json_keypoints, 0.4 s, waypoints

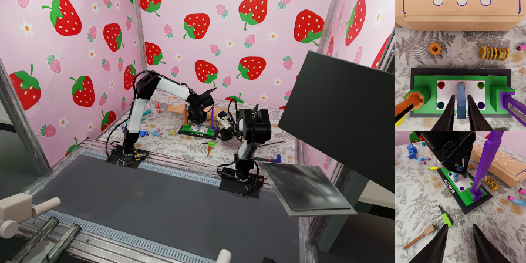R 225 -139 77, 41 71 -57, 87 -50 0, 45. L 312 10 64, 46 1 -89, 4 -100 1, 23. Camera -871 -350 872, 78 25 -58, 30 -95 0
{"right": {"points": [175.8, -224.3, 146.0, 196.5, -123.0, 77.0, 252.6, -155.1, 77.1]}, "left": {"points": [257.2, 8.4, 171.1, 313.0, -11.9, 64.6, 311.2, 30.9, 64.1]}}

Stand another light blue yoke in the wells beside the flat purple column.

{"right": {"points": [194.1, -223.6, 155.2, 212.1, -122.3, 85.4, 262.3, -161.5, 71.8]}, "left": {"points": [236.8, 11.1, 200.5, 286.5, -8.8, 91.0, 286.6, 34.0, 91.7]}}
